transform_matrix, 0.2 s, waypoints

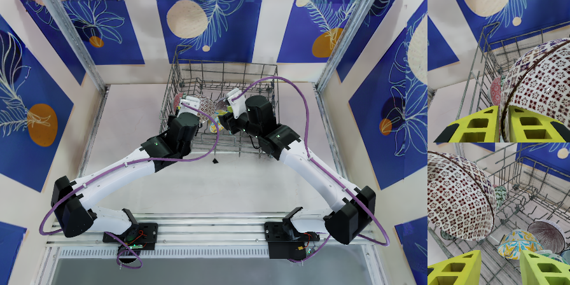R 339 -57 316, 71 56 -42, 62 -78 3, 30. L 347 83 322, 96 2 -26, -6 -95 -30, 5. Camera -160 -20 960, 51 1 -86, -1 -100 -1
right matrix: 0.314 0.625 0.715 0.339 0.284 -0.780 0.557 -0.057 0.906 0.028 -0.422 0.316; gripper: 0.030
left matrix: 0.257 -0.057 0.965 0.347 -0.302 -0.953 0.024 0.083 0.918 -0.297 -0.262 0.322; gripper: 0.005

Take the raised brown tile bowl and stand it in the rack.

right matrix: 0.309 0.627 0.715 0.339 0.284 -0.778 0.560 -0.056 0.907 0.030 -0.419 0.316
left matrix: 0.260 -0.064 0.963 0.348 -0.297 -0.955 0.016 0.081 0.919 -0.291 -0.268 0.321; gripper: 0.001
